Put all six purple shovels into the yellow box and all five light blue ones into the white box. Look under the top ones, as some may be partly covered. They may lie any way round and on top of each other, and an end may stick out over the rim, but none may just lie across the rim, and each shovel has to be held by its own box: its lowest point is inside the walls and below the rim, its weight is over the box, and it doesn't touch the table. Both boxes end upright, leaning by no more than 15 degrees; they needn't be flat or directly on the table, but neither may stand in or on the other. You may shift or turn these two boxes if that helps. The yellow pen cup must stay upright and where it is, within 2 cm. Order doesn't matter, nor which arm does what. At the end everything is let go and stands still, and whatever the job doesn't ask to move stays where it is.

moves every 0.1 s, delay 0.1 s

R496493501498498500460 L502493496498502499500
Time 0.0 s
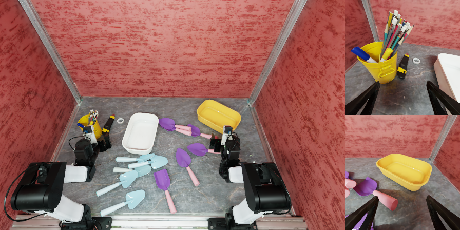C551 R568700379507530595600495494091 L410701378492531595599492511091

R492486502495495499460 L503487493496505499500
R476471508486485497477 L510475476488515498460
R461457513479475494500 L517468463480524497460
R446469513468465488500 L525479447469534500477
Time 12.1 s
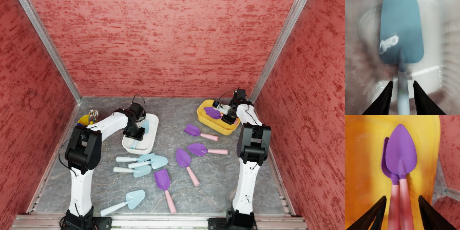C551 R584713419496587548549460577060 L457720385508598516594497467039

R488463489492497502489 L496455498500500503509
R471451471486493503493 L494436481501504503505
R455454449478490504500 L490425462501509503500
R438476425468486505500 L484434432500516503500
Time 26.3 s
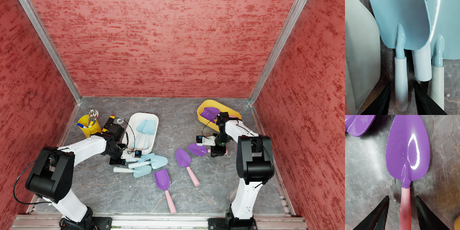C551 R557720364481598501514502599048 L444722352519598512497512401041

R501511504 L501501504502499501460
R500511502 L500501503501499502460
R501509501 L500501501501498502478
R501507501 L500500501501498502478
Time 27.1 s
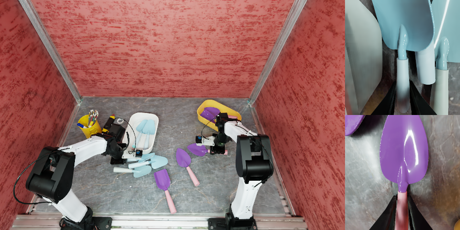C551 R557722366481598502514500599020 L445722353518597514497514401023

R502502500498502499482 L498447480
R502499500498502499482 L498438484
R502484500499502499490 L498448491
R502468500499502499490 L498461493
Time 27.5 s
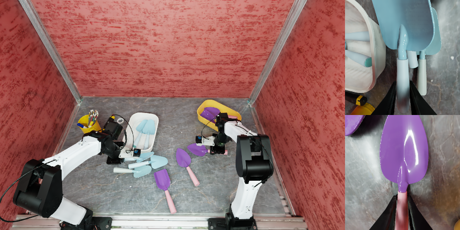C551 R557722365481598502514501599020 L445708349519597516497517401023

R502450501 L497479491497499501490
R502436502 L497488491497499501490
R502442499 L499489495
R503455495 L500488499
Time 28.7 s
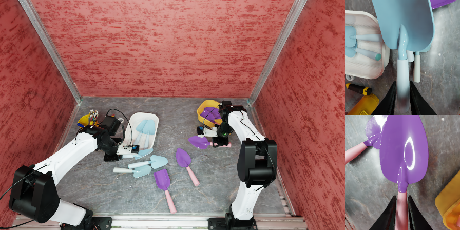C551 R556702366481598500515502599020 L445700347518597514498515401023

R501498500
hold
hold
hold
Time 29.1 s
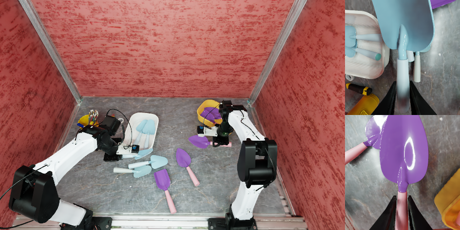C551 R557702366482598500515502599020 L444700347518597514498515401023

R502497506502502499490 L501500503500497500490
R504495511503504499490 L502499505499494500490
R512494535506512499490 L507498515498480500490
R520496557509520498490 L512499524496467500490
R530503578510528497490 L516503533493454499490
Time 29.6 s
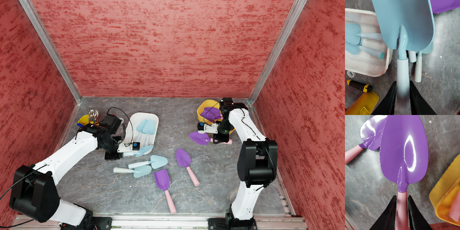C551 R558698371483598507521497598020 L446698350517597516507515401023

R535513586509533496490 L516507537492444498490
R535517586509534495490 L515507539492438497490
R534515583509534494490 L514507538492435497490
R527517563507527495490 L514507538493434496490
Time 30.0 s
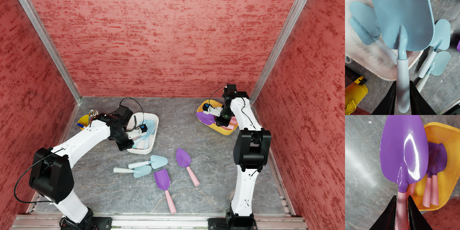C551 R567697398492597523548484586020 L453698363511598518554509416023

R522521544505522496490 L514508537493434496490
R516537519500514497490 L511510530494442496490
R512547511499509498490 L508511524495449497490
R509550508500505499490 L502521512495463499490
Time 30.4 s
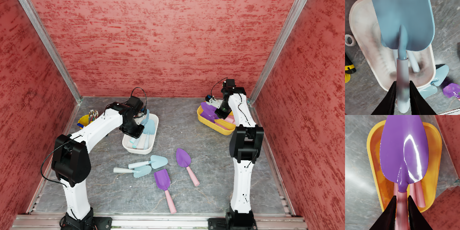C551 R571701410500596529563477574020 L459697376507598519592501461023

R507550508500503499490 L499530506496475500490
R506536511502502500490 L497542501497485502490
R506525513503502500490 L497550501498492502490
R505521511503501500522 L497550502498496503490
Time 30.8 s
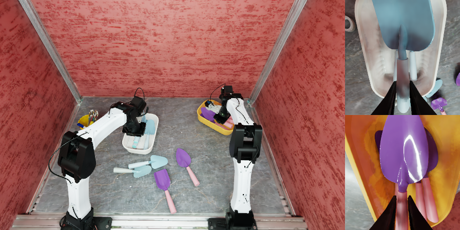C551 R572710410502596527565478573020 L460703378504598518599498485023

R505523507501501500522 L499545504499498502490
R505516504499501500518 L500532506
R505505503 L499524505
R499482494499502500509 L498518503501499502518
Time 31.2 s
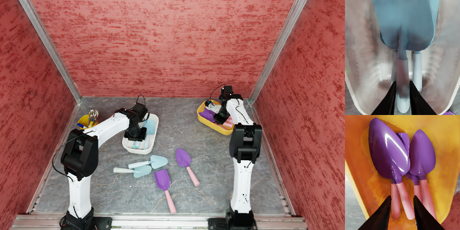C551 R572710411502596529565477573040 L460712378504599516599499487023

R494461485498504501509 L497518501500499502518
R480455460496507502505 L496511499499499503515
R468447440497510503500 L496503498498500503500
R456460423497511504500 L496481493498506503508
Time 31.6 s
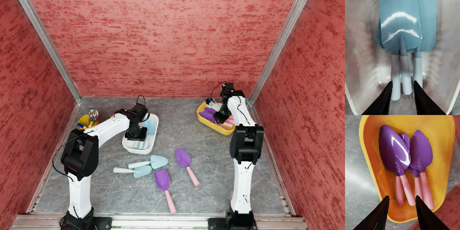C551 R570701405502597526569480570048 L460713379504598518599498487040

R451478419496512505500 L497459488499511503508
R453499420495515506500 L497447473499528503505
R456509424495517506500 L498441458500542502500
R457510426496518506500 L498457445499555502500
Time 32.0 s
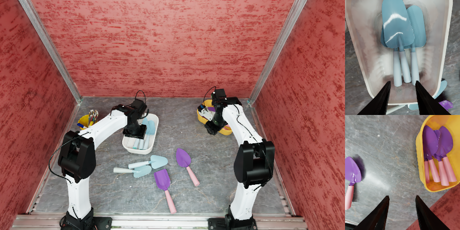C551 R553691376499598521575487565048 L460702376505598518597500475047

R456505429498518506500 L499478438498562503500
R456502431499518507500 L499501436496564504500
R457503432499518507500 L500511439495565504500
R466506444498517506500 L502511453496555503500
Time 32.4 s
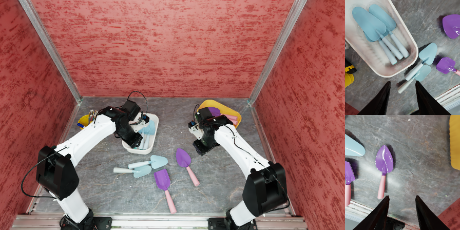C551 R537691349495598517582494557048 L460691359513598514569501428047

R474509457498516504500 L502509464498545501500
R486516478498514502500 L503513477499530500500
R494522492499511500500 L503519485499519500500
R499522502500507500500 L503519492499511500500
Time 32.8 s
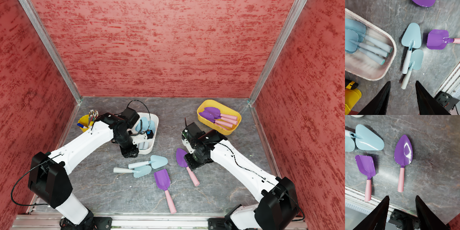C551 R528692334493599515588499548048 L460693349515599506535500406047

R498518506502504500500 L505516497499507499500
R498512508502502500500 L504510499500504498500
R497509508 L503509499499503498500
R499508507 L502509497498503499500
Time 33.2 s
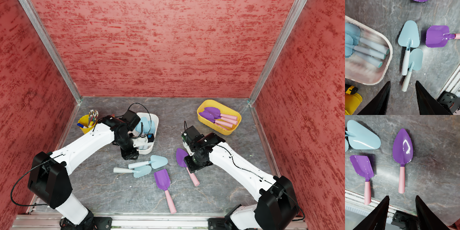C551 R528695334493599515590500544048 L460695348515599506531501405048

R499508506 L501508497498503499500
R499508506 L501508497498502500500
R499508506 L501508497
R499508504 L501507497
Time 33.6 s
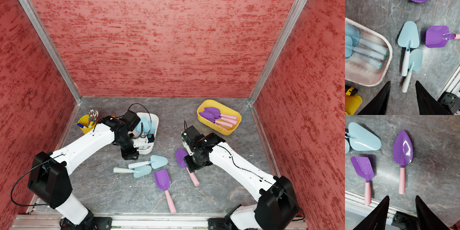C551 R528695334493599516590500544048 L461696348516599506530501404047

R500507502 L501506497
R500504501 L501504498
L500503499
L500502500
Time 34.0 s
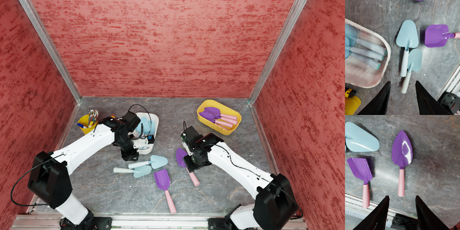C551 R528697335494599516590499544048 L461697347516599505529500404048

L500502500
hold
hold
hold
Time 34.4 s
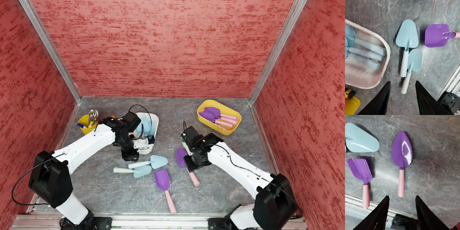C551 R528697336494598516590499544048 L461697347516599504529499404048

hold
R500506499500502500500 L503505500500502500500
R499511498 L506510499500504500500
R498526500500503501500 L513526499500508499500
R494537504501503502500 L518539499500510499500
R492544508501503502500 L518546502501508499500
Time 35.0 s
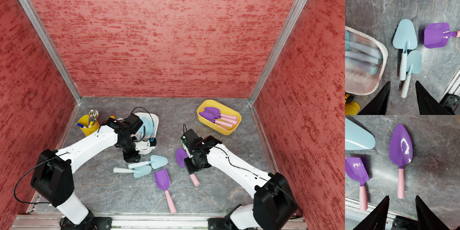C551 R529703334495599514591498541048 L463702346516599502524498403048

R490544513503502503500 L516546506502505498500
R488535516504501504500 L513536509504502497500
R488527516505500504500 L512528511505501497500
R488515515505500504500 L510516510505501497500
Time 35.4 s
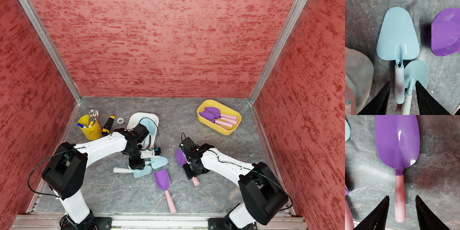C551 R529718335497599512592498540048 L466717345515599499518496402048

R490508512505499504500 L508508508504500498500
R493505509504499503500 L504503506502499498500
R495505506502499502500 L502501504
R496506504 L500502502500499500460
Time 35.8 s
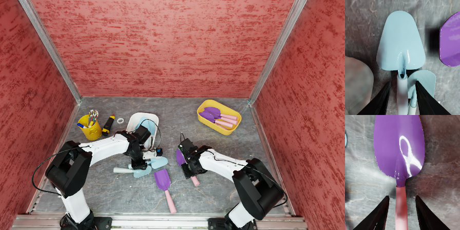C551 R527722337495599515592499539048 L468720347517599502517499401048

R497506503 L499502501500499500460
R497503502 L499501501500499500473
R498501502 L499500501500499500481
R498501502501499501460 L499497501500500500481
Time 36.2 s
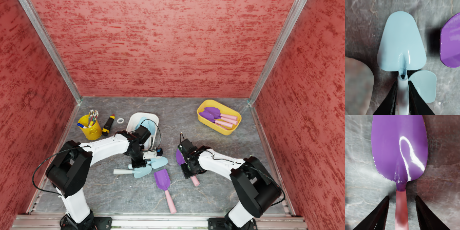C551 R526723338495599515592499539048 L468721347517598502517499401020

R498502501501499501460 L500494501500500500481
R498502500501499501472 L500478501
R498501500500499502481 L500463501
R498498500500499502481 L501445502
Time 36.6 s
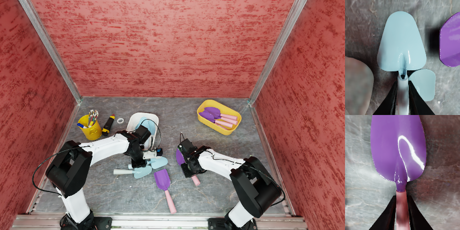C551 R527723338495599517592498539020 L468720347517599501517499401020

R498494500500499502481 L501432501
R497478499 L499439498
R497462499 L496452495
R496442501 L493473491
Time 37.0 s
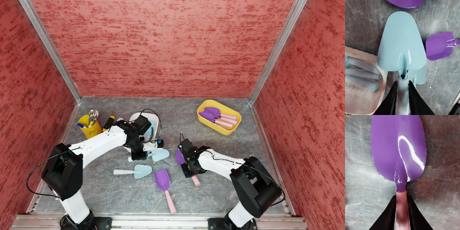C551 R527722338496599516592498539020 L470704350518598504517501401020

R495429503502499502490 L493484491
R498440499 L496486495
R503456494 L498486498
R507477489497499498490 L499485500
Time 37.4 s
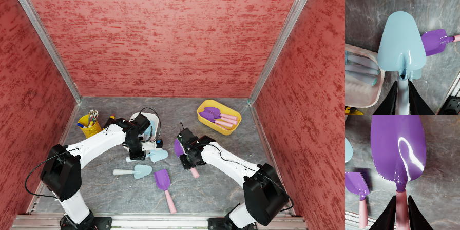C551 R524705341492598519592499539020 L469702347516599501517498402020

R505486491 L500485500503500498490
R502488495 L501486501503500498490
R500487499 L501489501
R498486501502499502490 L501494501
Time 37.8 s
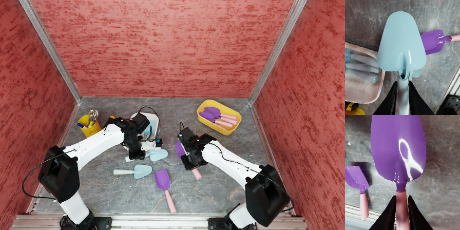C551 R526703338496599515592498539020 L469699347517598502517499401020

R498486501502499503490
R497487502502499503490
R498491502
R499496501
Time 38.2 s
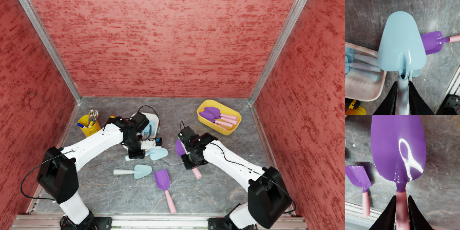C551 R525700339494598517592499540020 L469698347518598503517500401020

hold
hold
hold
hold
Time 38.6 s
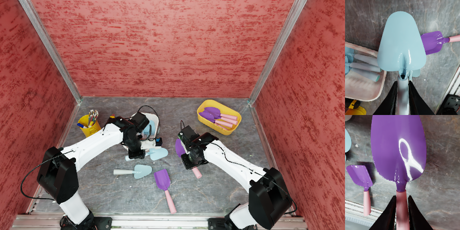C551 R525700338493598516591499540020 L469698347518598503517500401020

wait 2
R503501505 L499501504500496500490
R505501509501499499490 L499501507500493500490
R517501527501496498490 L497501522500478500490
R527502542501492496490 L496501537500465501490
R538504559501489495490 L493503553499450501490
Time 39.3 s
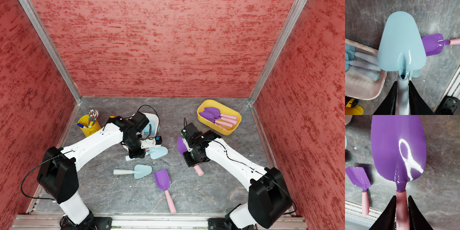C551 R529699343493598517592499540020 L469697350518598504526499404020

R543506565501485494490 L491506560499441502490
R544506569502481494490 L489507561498436502490
R543506570502479494490 L488506561498434502490
R542507569502479494490 L487506554498438502490
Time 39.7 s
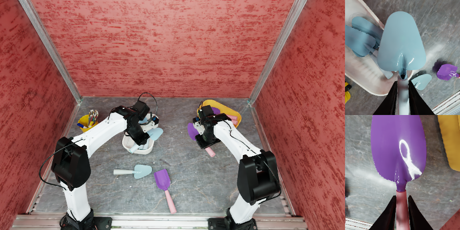C551 R545699366497598520588493546020 L468697368514598513572499430020

R542508568502479494490 L486507546498443503490
R542509566501479494490 L486517529497457504490
R542509565500480495490 L487525516497469504490
R539510559499481496490 L488538506497481504490
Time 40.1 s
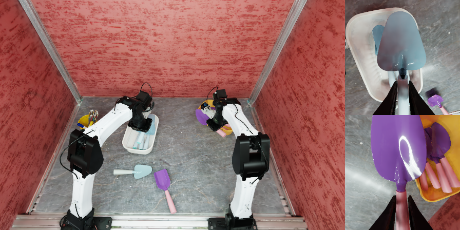C551 R560698392500597526579485559020 L468698382508598518596497473020

R535512552498483496490 L490546504498489504490
R523519533496486497490 L492548504499493504490
R513526518495489499490 L493544507500495503490
R502538501493492500490 L495531509502496503490
